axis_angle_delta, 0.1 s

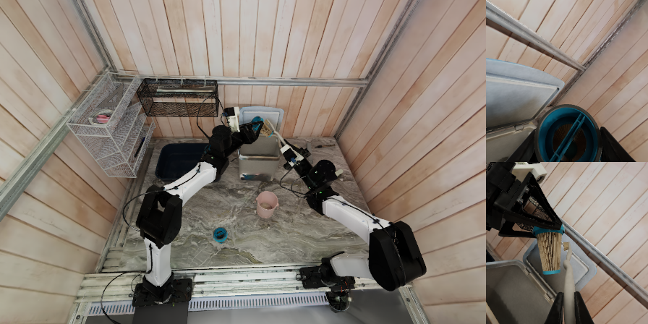R 406 -167 328, 88 43 20, 22 -74 63, 9. L 491 -66 350, 64 -76 12, -63 -44 64, 56. Camera -92 52 865, 61 -8 -79, -9 -100 3

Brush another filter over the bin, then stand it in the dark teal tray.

right position: -0.2 -0.3 0.2; rotation: 0.51 0.03 -0.86 1.3; gripper: 0.0
left position: 0.4 -0.1 -0.9; rotation: 0.22 0.97 0.07 1.4; gripper: 1.5
